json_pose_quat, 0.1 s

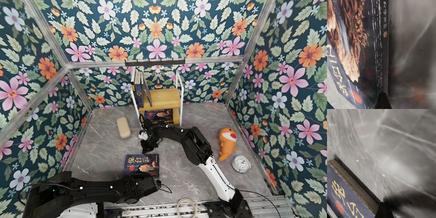R 320 114 13, -20 51 -83, 40 -74 -55, 0. L 156 130 25, 58 3 -82, -82 4 -57, 0. Camera -99 0 821, 70 -3 -71, -6 -100 -2
{"right": {"position": [0.320, 0.114, 0.013], "rotation": [0.284, -0.931, -0.227, 0.040], "gripper": 0.000}, "left": {"position": [0.156, 0.130, 0.025], "rotation": [0.229, -0.662, 0.686, -0.198], "gripper": 0.000}}

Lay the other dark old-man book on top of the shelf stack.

{"right": {"position": [0.310, 0.112, 0.006], "rotation": [0.281, -0.929, -0.227, 0.080]}, "left": {"position": [0.153, 0.123, 0.023], "rotation": [0.195, -0.672, 0.686, -0.201]}}
